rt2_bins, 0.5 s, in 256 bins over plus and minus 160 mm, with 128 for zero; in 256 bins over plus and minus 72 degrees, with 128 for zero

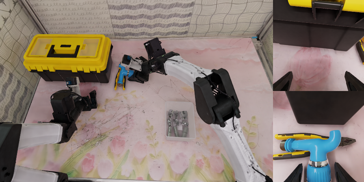R 495 92 26, 16 75 -64, 99 -10 13, 58. L 370 293 53, 86 2 -51, 4 -100 4, 92. Camera 6 4 703, 50 8 -86, 4 -100 -7

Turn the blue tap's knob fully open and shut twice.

0 128 128 128 128 128 128 96 128 128 128 128 128 128 0
